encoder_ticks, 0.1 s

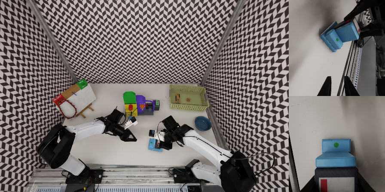R joints 33 66 38 -42 -17 -43, 171 -136 75, 9 42 -90, 98 -20 0, 54. L joints -34 91 47 -23 52 1, 185 23 92, -25 -79 -57, -61 -33 72, 20. Camera -111 -40 878, 63 0 -78, -1 -100 0
2419,2804,2475,1574,1850,1555,54,1664,3085,2583,1784,2635,2062,20

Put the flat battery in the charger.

2425,2824,2468,1568,1864,1563,49,1664,3085,2583,1784,2635,2062,20
